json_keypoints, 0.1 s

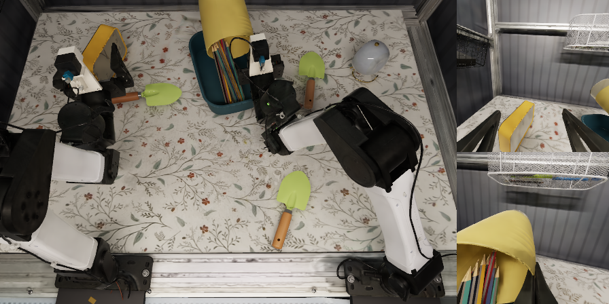R 504 -6 154, 96 19 22, 17 -98 11, 3. L 420 332 202, 97 19 18, 17 -98 8, 93. Camera 0 37 726, 37 1 -93, 2 -100 -1
{"right": {"points": [389.4, -29.4, 127.1, 502.1, 5.1, 152.8, 506.1, -17.9, 155.4]}, "left": {"points": [303.6, 309.9, 180.3, 429.3, 277.0, 206.2, 409.7, 387.5, 197.4]}}

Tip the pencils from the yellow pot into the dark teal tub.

{"right": {"points": [415.5, -17.1, 141.9, 524.0, 19.1, 179.9, 527.8, -0.4, 182.1]}}
